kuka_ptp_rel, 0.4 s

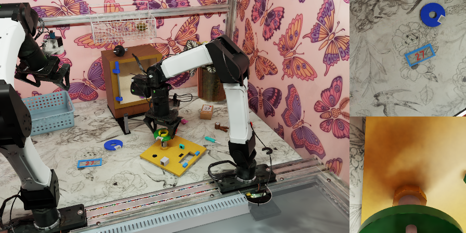R joints 44 101 74 -64 5 89, 232 -95 88, 4 -6 -100, -71 -71 2, 72. L joints -11 72 101 -95 9 20, 212 238 335, 37 -24 -90, -54 -84 0, 93. Camera -685 148 715, 82 -26 -51, -30 -95 0

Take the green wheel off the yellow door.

R: PTP_REL {A1 -1.90, A2 -3.01, A3 1.26, A4 -5.55, A5 -0.73, A6 8.06}
R: GRIP(31.2)
